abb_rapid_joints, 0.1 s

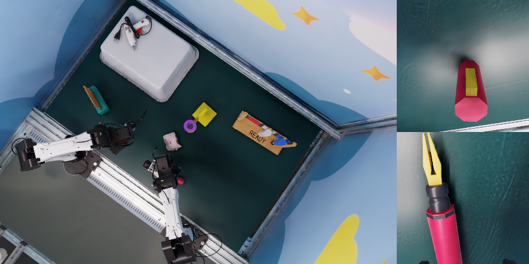R joints 51 88 57 -53 -2 -46, 171 -88 73, 4 10 -99, 99 11 5, 54. L joints -39 76 56 -70 1 -26, 153 176 110, -2 1 -100, -23 -97 0, 56. Camera 313 -144 1471, 6 4 -100, 58 -81 0
T_ROB_R: MoveAbsJ [51.1,88.1,57.3,-52.9,-2.0,-46.4], vmax, fine, tool0;
T_ROB_R: g_MoveTo 54.1;
T_ROB_L: MoveAbsJ [-39.0,76.0,55.7,-70.5,1.0,-25.5], vmax, fine, tool0;
T_ROB_L: g_MoveTo 56.0;

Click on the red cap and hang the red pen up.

T_ROB_R: MoveAbsJ [56.3,92.5,61.0,-60.3,1.4,-47.0], vmax, fine, tool0;
T_ROB_R: g_MoveTo 54.4;
T_ROB_L: g_MoveTo 56.4;
